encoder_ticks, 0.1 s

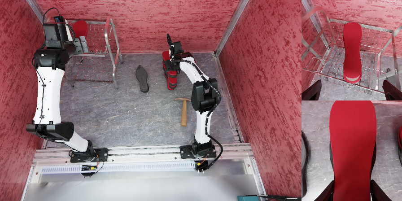R joints 13 122 106 -45 1 6, 518 -191 126, 49 8 -87, 12 -99 -2, 57. L joints -5 93 118 -58 -11 -8, 434 306 416, 84 13 -53, 16 -99 2, 94. Camera -148 -24 955, 46 -2 -89, -4 -100 1
2195,3434,3251,1540,2063,2122,57,1992,3105,3396,1387,1928,1960,94

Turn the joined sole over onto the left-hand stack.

2191,3448,3216,1520,2066,2115,28,1997,3110,3400,1366,1934,1970,95
